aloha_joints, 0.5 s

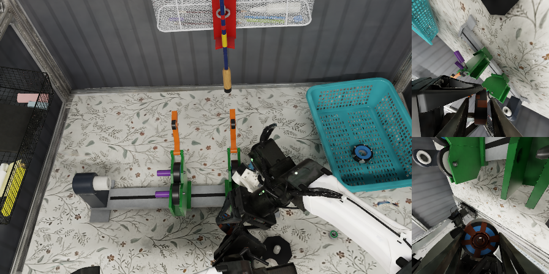R joints 34 94 71 -48 -42 41, 221 -8 169, -20 69 -70, -5 -72 -69, 58. L joints -79 104 78 -57 -52 53, 198 -18 167, 79 6 -61, -50 63 -59, 33. Camera -16 -7 924, 53 7 -85, 2 -100 -7
[-1.378, 1.812, 1.369, -0.992, -0.904, 0.917, 0.36, 0.589, 1.636, 1.245, -0.842, -0.733, 0.709, 0.63]

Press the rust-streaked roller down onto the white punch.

[-1.477, 1.784, 1.466, -1.226, -0.904, 0.775, 0.37, 0.589, 1.628, 1.237, -0.821, -0.712, 0.723, 0.59]
